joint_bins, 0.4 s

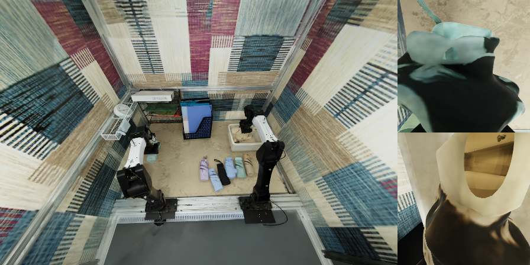R joints 1 122 125 -75 0 87, 476 -295 177, 29 0 -96, -96 -7 -29, 46. L joints 15 89 78 -68 3 15, 309 379 155, 19 0 -98, 1 -100 0, 46. Camera -112 59 889, 63 -1 -78, -2 -100 -1

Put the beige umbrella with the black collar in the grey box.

122 149 131 130 127 125 95 128 128 128 128 128 128 94
